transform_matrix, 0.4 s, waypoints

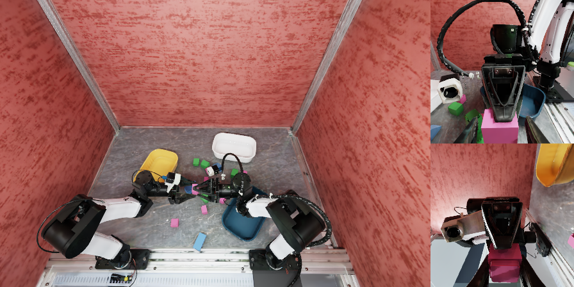R 214 9 201, 0 100 -1, -1 -1 -100, 31. L 217 24 203, 1 -100 -1, -100 -1 0, 52. Camera -114 -64 906, 63 0 -78, 0 -100 0
right matrix: 1.000 -0.006 -0.003 0.214 0.003 -0.006 1.000 0.009 -0.006 -1.000 -0.006 0.201; gripper: 0.031
left matrix: -0.001 -1.000 0.009 0.217 -0.013 -0.009 -1.000 0.024 1.000 -0.001 -0.013 0.203; gripper: 0.052

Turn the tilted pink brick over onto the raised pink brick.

right matrix: 1.000 0.001 -0.003 0.211 0.003 -0.037 0.999 -0.007 0.001 -0.999 -0.037 0.198; gripper: 0.000
left matrix: 0.006 -1.000 0.003 0.218 -0.016 -0.003 -1.000 0.048 1.000 0.005 -0.016 0.201
